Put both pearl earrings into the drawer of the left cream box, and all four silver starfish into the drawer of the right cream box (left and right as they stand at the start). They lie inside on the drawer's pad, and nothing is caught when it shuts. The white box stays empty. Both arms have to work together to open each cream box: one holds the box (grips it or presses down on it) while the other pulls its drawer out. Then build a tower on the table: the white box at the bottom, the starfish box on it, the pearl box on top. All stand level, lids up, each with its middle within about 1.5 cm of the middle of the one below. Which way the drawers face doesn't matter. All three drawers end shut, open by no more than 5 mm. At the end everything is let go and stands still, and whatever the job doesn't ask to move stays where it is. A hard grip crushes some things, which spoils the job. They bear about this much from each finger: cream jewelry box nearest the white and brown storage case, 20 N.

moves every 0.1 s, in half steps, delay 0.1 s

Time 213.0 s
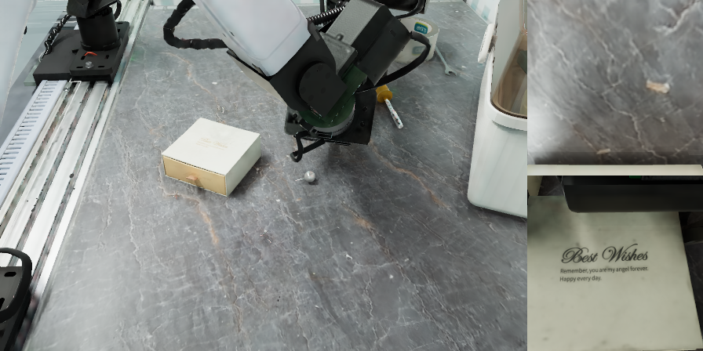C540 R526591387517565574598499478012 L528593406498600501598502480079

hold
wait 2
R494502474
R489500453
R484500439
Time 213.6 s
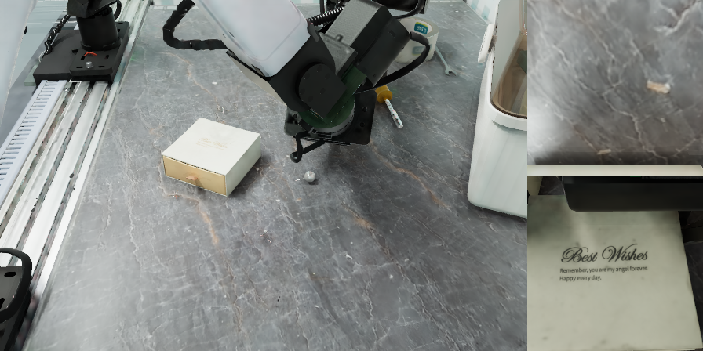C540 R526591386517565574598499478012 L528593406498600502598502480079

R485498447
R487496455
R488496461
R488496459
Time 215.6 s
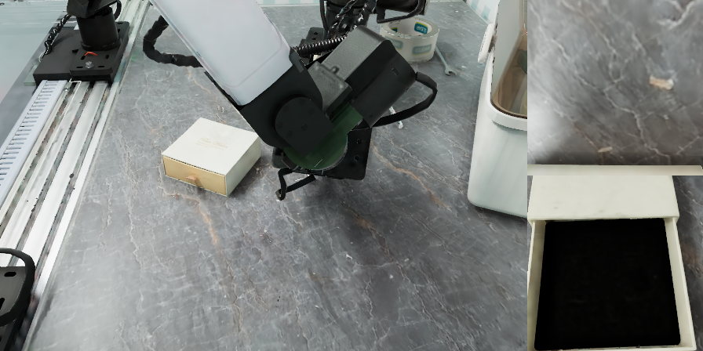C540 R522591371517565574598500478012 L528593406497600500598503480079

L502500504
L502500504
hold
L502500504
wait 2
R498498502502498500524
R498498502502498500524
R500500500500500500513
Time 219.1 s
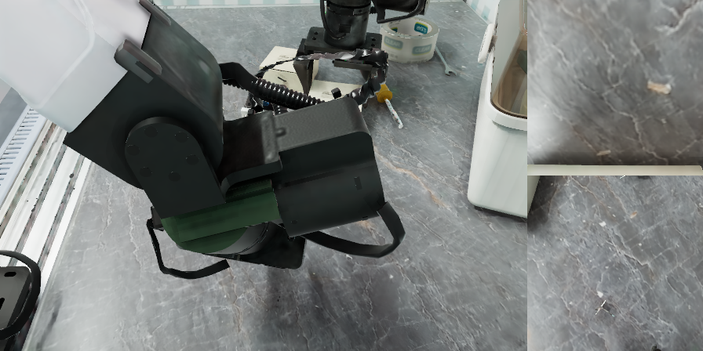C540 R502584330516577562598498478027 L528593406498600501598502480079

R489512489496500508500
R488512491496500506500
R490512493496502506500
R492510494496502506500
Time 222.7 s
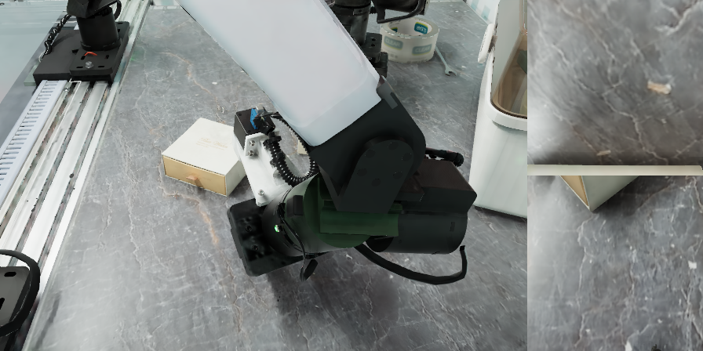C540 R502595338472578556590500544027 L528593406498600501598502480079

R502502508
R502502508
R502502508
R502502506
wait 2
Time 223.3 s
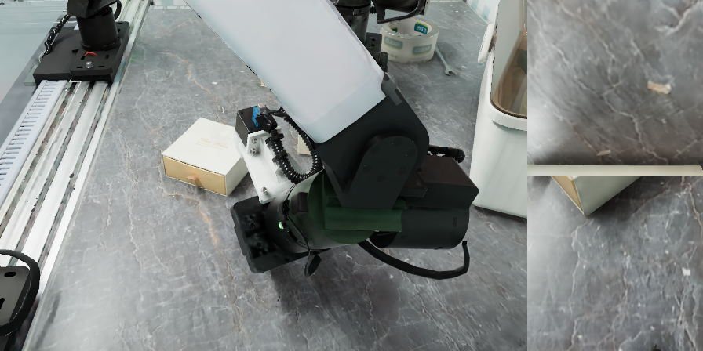C540 R503595339472578556589500545027 L528593406498600501598502480079

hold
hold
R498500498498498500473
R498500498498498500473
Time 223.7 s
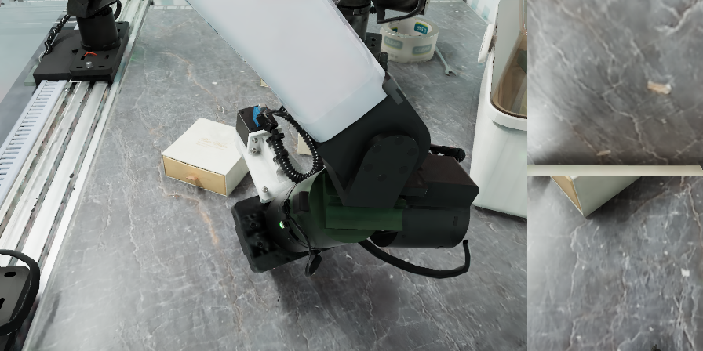C540 R503595339471578556589500545008 L528593406498600501598502480079

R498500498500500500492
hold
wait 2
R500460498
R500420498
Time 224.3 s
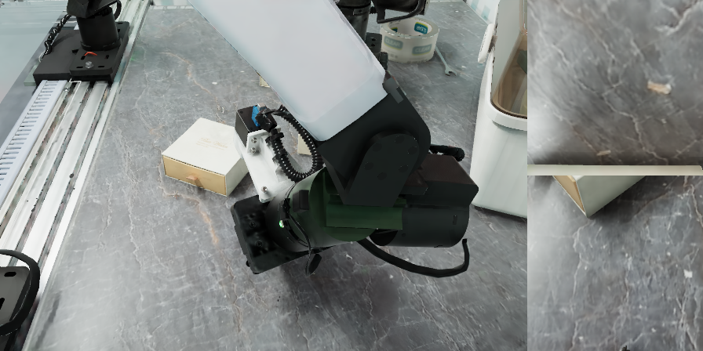C540 R503595339471578556589500546000 L528593406498600501598502480079

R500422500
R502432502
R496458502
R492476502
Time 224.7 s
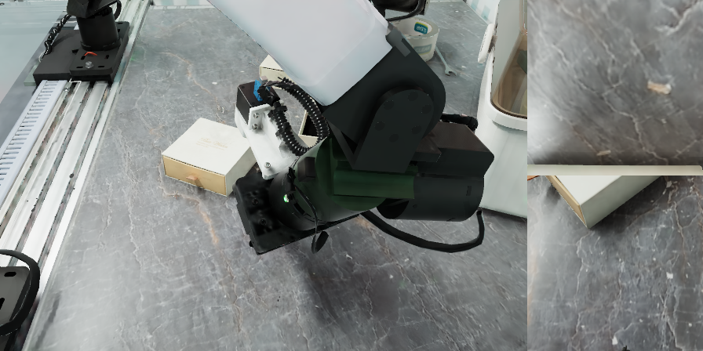C540 R503588339471579555589500546000 L528593406498600501598502480079

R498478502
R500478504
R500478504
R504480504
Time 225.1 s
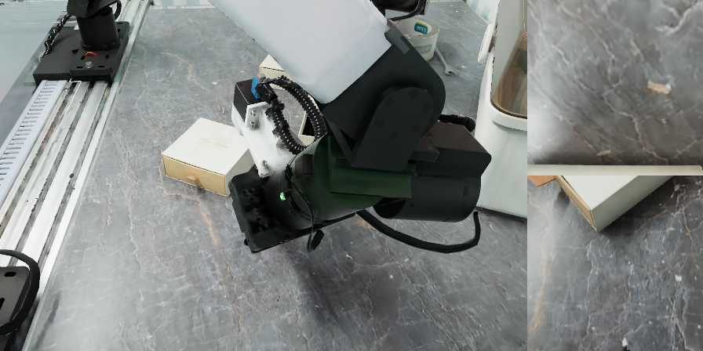C540 R502587338470578554589502546000 L528593406498600501598502480079

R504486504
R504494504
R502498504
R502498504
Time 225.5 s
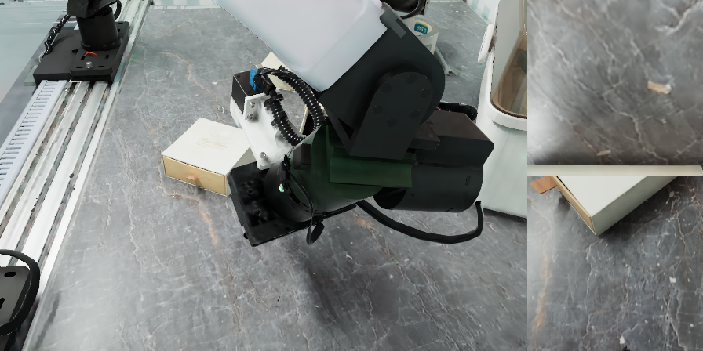C540 R502585339471578555589501546000 L528593406498600501598502480079

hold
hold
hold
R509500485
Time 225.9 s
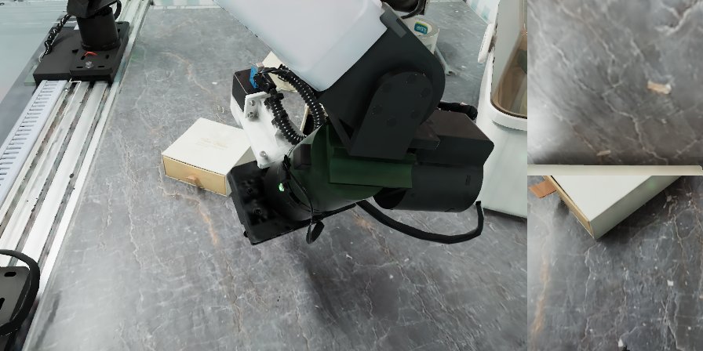C540 R502585339471578556589500546000 L528593406498600501598502480079

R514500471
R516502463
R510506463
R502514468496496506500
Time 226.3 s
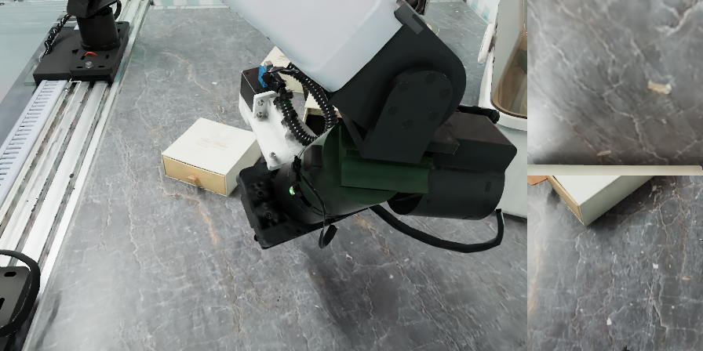C540 R506583336474578557590497544000 L528593406498600501598502480079

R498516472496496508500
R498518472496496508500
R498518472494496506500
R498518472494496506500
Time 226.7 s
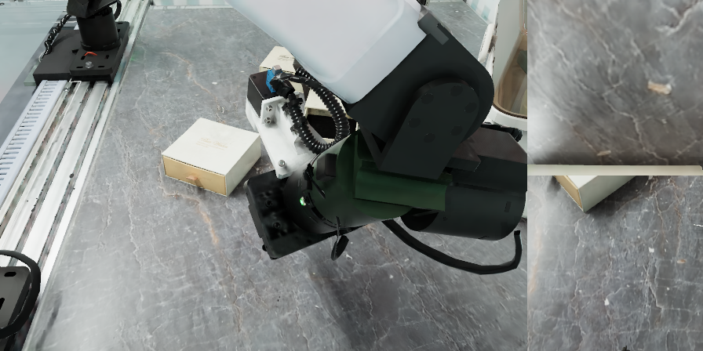C540 R507582333474577558589497545000 L528593406498600501598502480079

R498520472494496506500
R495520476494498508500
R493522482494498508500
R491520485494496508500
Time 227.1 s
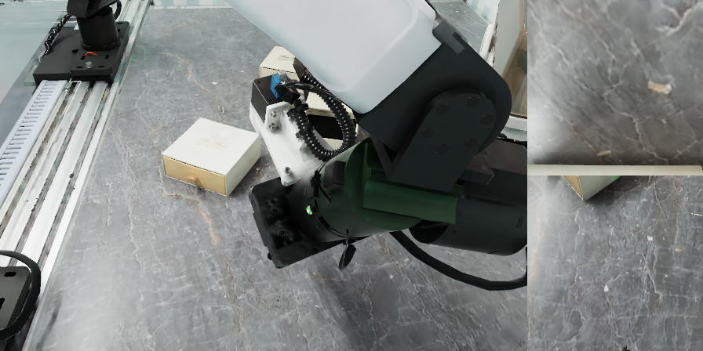C540 R508582331474577558589496545000 L528593406498600501598502480079

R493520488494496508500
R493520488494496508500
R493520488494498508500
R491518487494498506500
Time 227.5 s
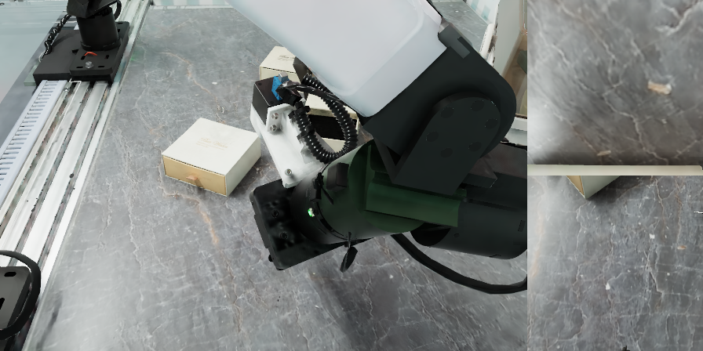C540 R508583331473577558589497545000 L528593406498600501598502480079

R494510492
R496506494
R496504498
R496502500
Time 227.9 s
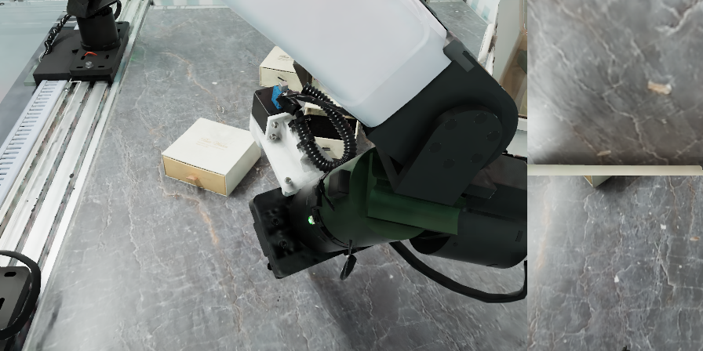C540 R508584330472578556589500546000 L528593406498600501598502480079

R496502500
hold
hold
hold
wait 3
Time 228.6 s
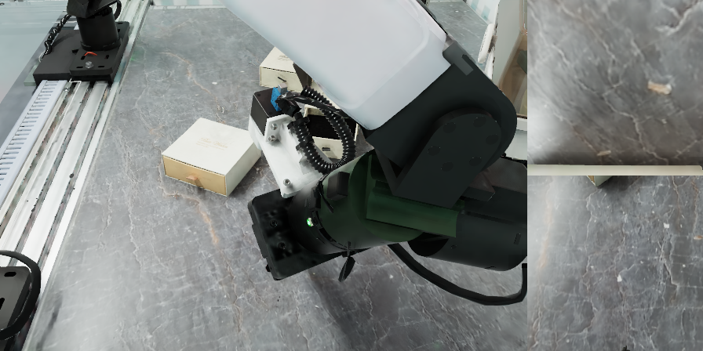C540 R507585329471578555589500546000 L528593406498600501598502480079

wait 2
R515496511500512500526
R529490520500526500526
R546488531500536500517
R558486540502542496500
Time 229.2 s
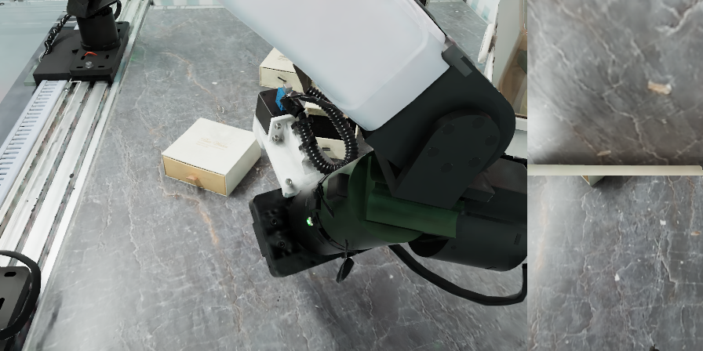C540 R509585330473578556592504539025 L528593406498600501598502480079

R550482535504534494500
R550484537504532492500
R550484537505530490500
R550484537505528488500
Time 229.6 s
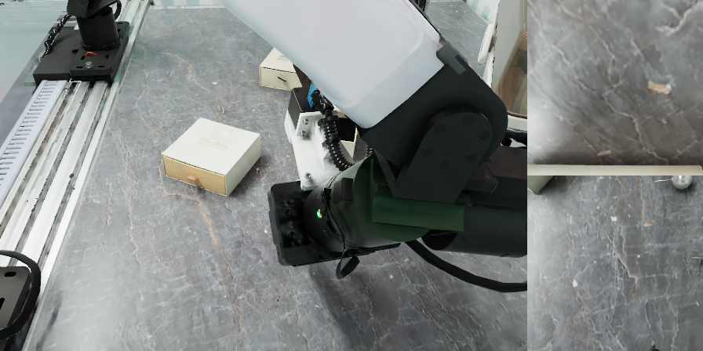C540 R513587332481579558597506524025 L528593406498600501598502480079

R544480535507522488500
R542480531507520488500
R540480528507520488500
R536482528507518488500
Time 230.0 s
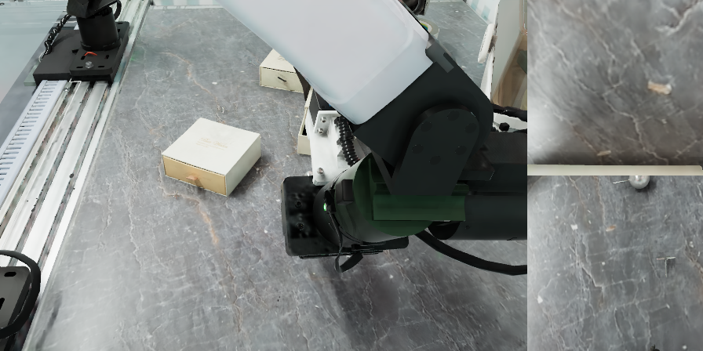C540 R517588334486580559599506515025 L528593406498600501598502480079

R536480530507518486500
R538478530507516486500
R538476528509516485500
R535474526509510485500
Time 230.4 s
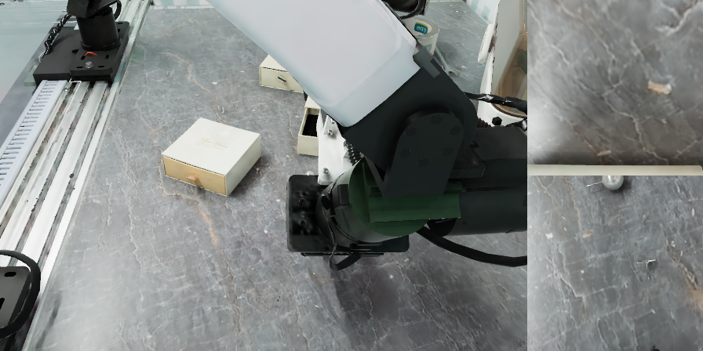C540 R519590336490580559600507507025 L528593406498600501598502480079

R527474522509506487500
R525470522507504486500
R523470521507502486500
R521470521507502486500
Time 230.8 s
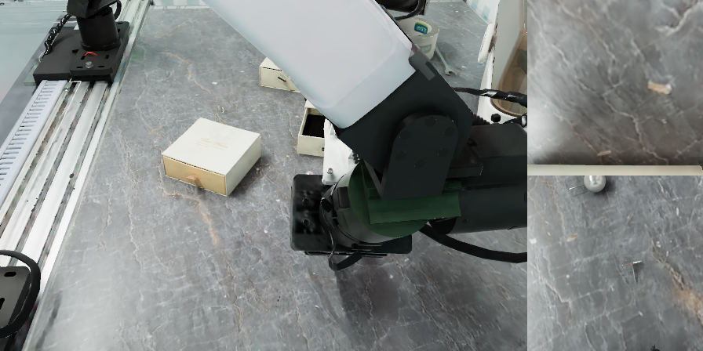C540 R520590336493580559600507503025 L528593406498600501598502480079

R521470519507500486500
R519474517507500486500
R513482511507500490500
R510492507504500496500
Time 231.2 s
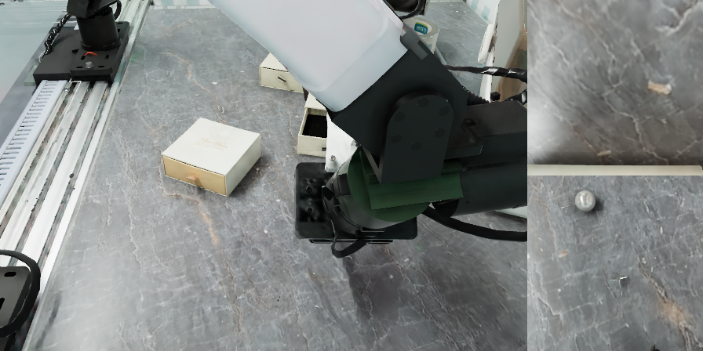C540 R522587338497579562600501503025 L528593406498600501598502480079

R504498502
hold
hold
hold
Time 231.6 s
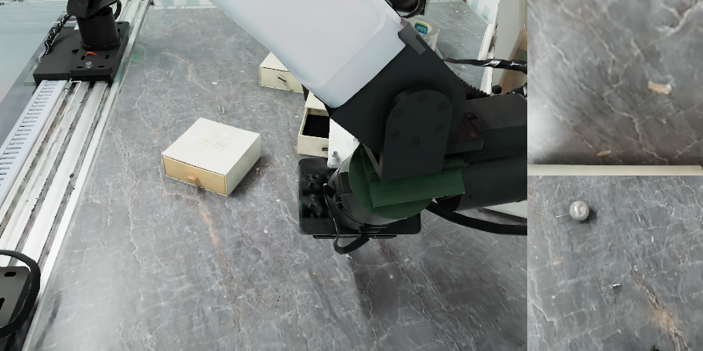C540 R522586339498578562600500503025 L528593406498600501598502480079

R501510520
R500518538
R501524548
R501530544
R501530522
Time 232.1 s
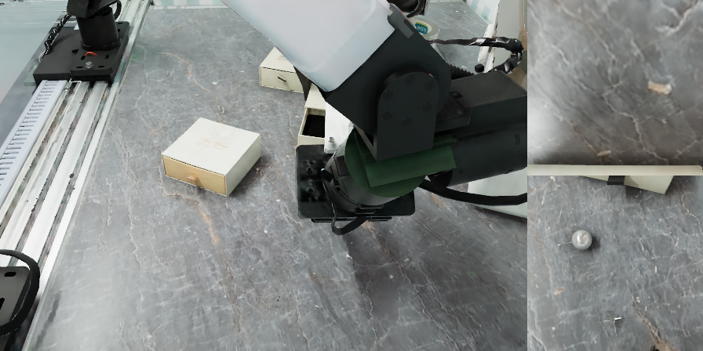C540 R522586345498578563600499505025 L528593406498600501598502480079

R499538510496504504500
R498542504496504504500
R494546506496502506500
R492548504496502506500
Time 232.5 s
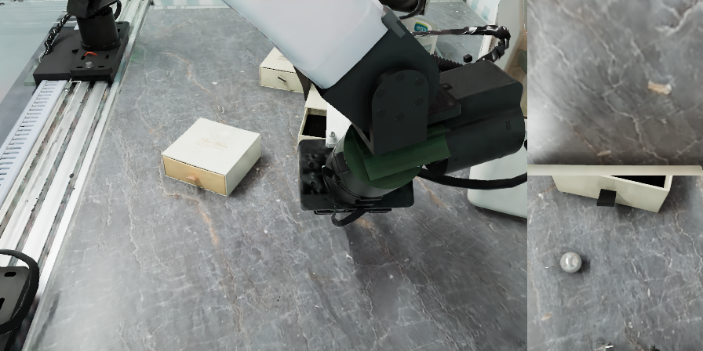C540 R523587348499577564600498504025 L528593406498600501598502480079

R494546504494502506500
R494544502494502504500
R494544504494502504500
R492540500494502504500
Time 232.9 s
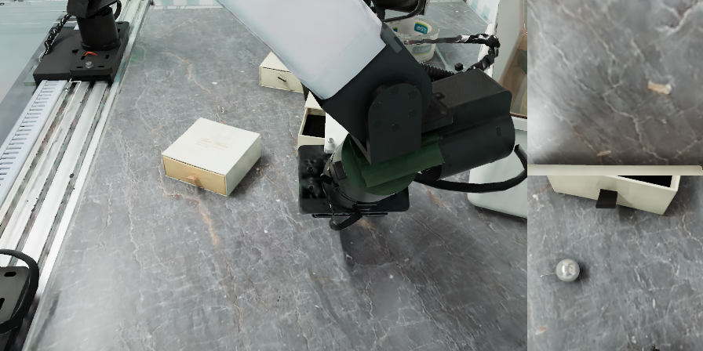C540 R523590350499577564600499504025 L528593406498600501598502480079

R492536496494502506500
R494532492494502504500
R494530492494502504500
R492530492494502504500
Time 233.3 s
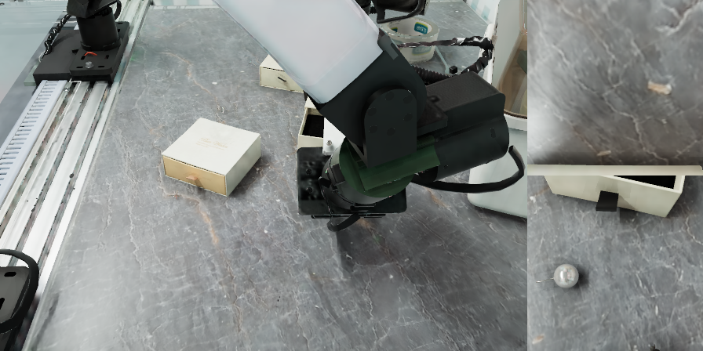C540 R523591351499577564600498504025 L528593406498600501598502480079

R492530492494502506500
R492528492494502506500
R496518494
R498508494
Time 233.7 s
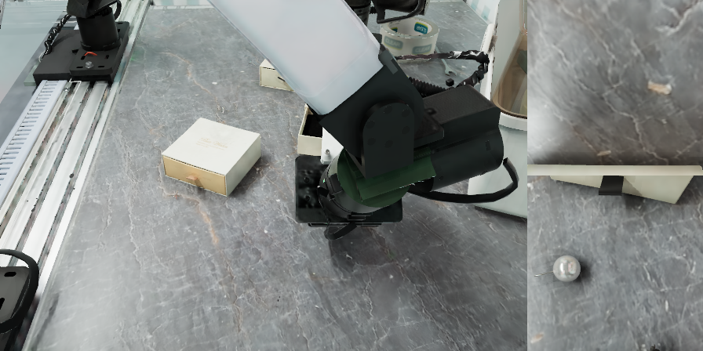C540 R522594350497578563600501503025 L528593406498600501598502480079

hold
hold
R500500498498500500474
R500500498498500500474
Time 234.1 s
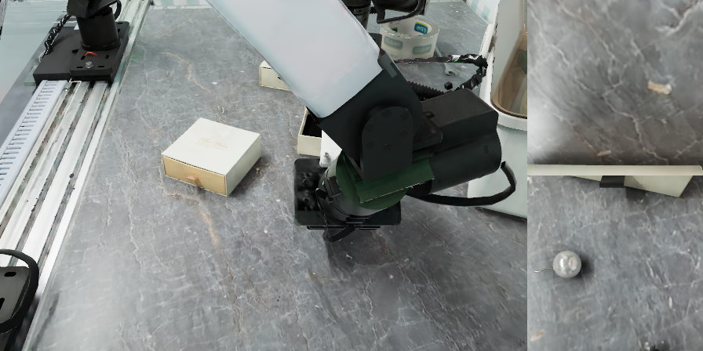C540 R522595350498578562600501503017 L528593406498600501598502480079

R498500498500500500491
R498500498500500500491
R498500498500500500491
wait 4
R498474500
R498450500
R500426500
R506402502
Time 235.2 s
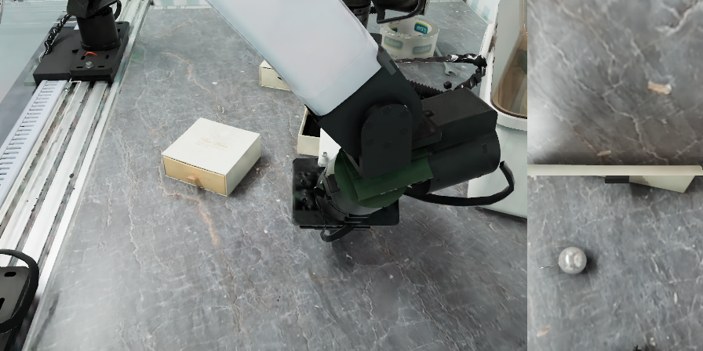C540 R521594349496579561600503503010 L528593406498600501598502480079

R514402535504504492491
R510414563504510494491
R504438570502514496491
R507448583502516498491
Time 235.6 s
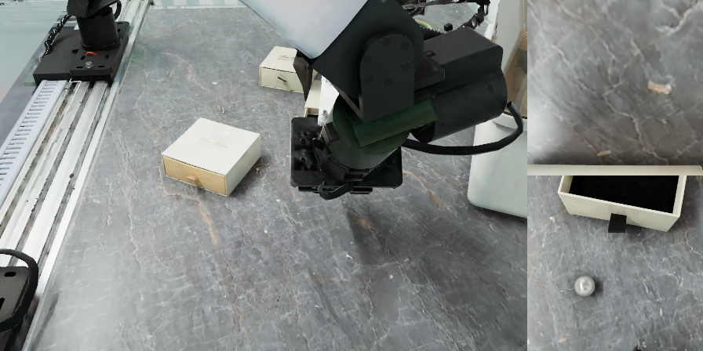C540 R519584355497580560600503501010 L528593406498600501598502480079

R519448585504522494491
R527448578507522490491
R529452586509522488491
R533454592509524487491
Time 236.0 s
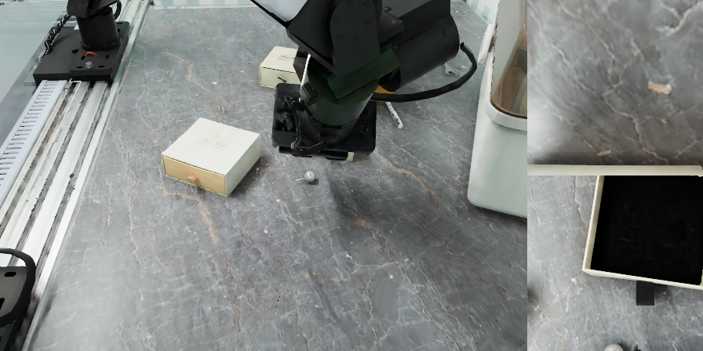C540 R517584364498581558600506495010 L528593406498600501598502480079

R535456588511522487491
R534462594511522487491
R535472590511524489491
R533480590509524490491
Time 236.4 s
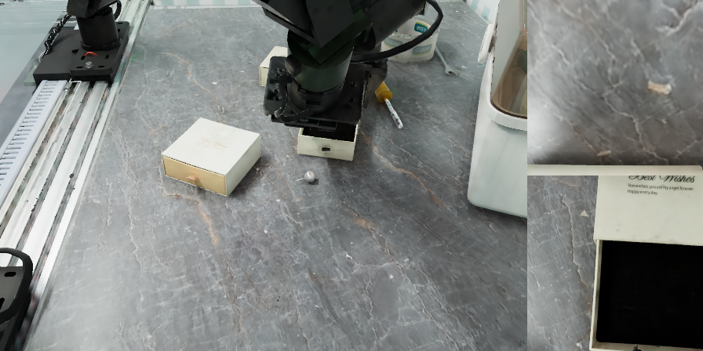C540 R517582375505582558599504486010 L528593406498600501598502480079

R530482568508518492491
R534492542509514490491
R537498526511510491491
R535506520511506491491
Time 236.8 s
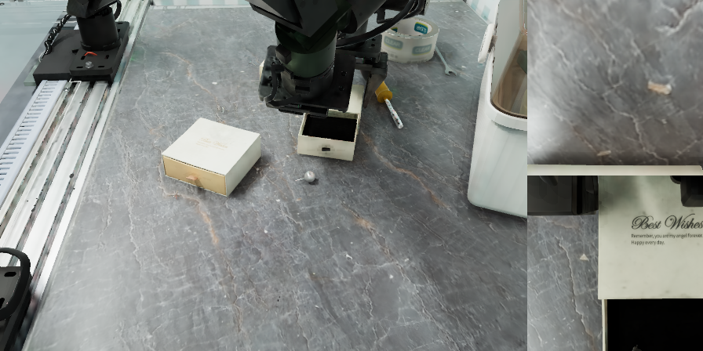C540 R517583383510582557598502479010 L528593406498600501598502480079

R525514518508504492491
R521516513506502494491
R521510511506502494491
R521506513508502492491
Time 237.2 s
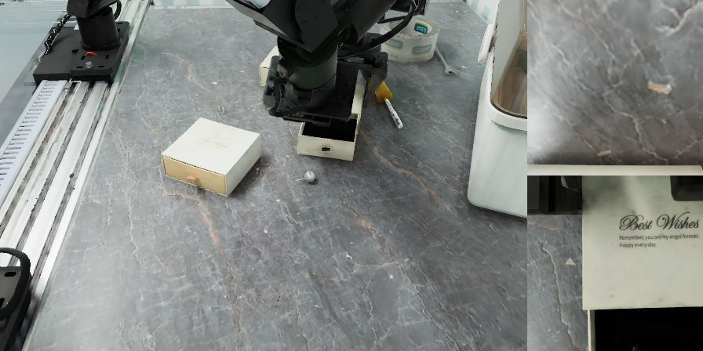C540 R518588383511582557598502479010 L528593406498600501598502480079

R519506511508502492491
R519510511508502494491
R519506511506502496491
R517504509506502496491
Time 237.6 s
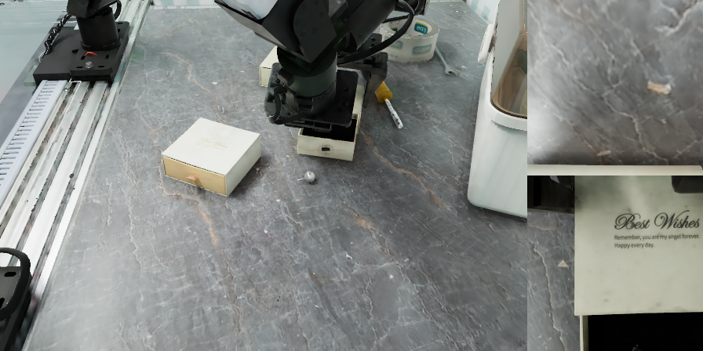C540 R519589384512581558598501478010 L528593406498600501598502480079

R513498509506500496491
R512496509506500496514
R512496509504500498511
R512496509504500498508
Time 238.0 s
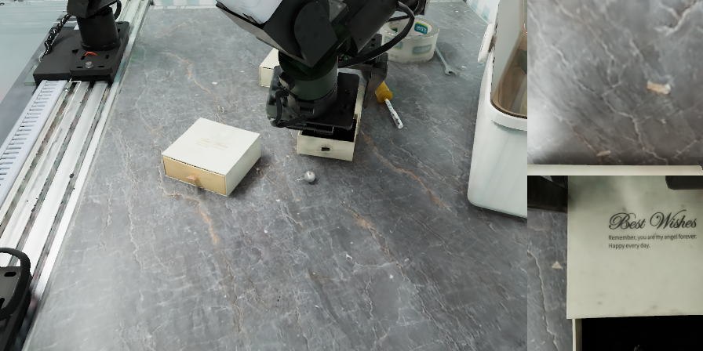C540 R520589383514580558597499477021 L528593406498600501598502480079

R503498510
R503496510
R504494508
R504494508
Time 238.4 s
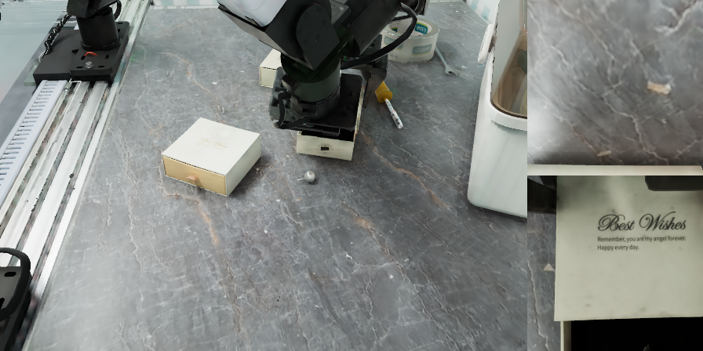C540 R521590384513580559598500478020 L528593406498600501598502479079

R502496506
R502496504
R502496500
R502496500
R502496500
R502496502
R502496502
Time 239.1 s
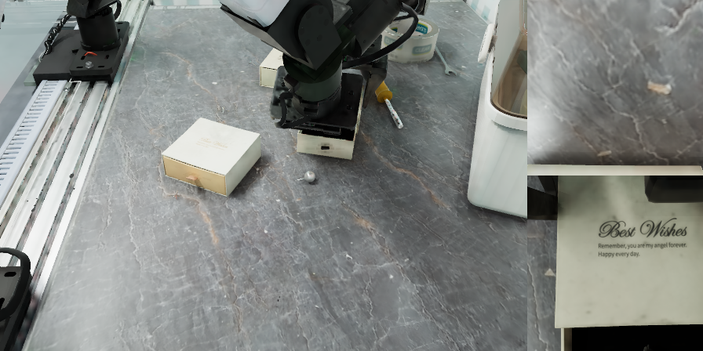C540 R521590384513580559598500478020 L528593406498600501598502480079

R502496500
hold
hold
hold
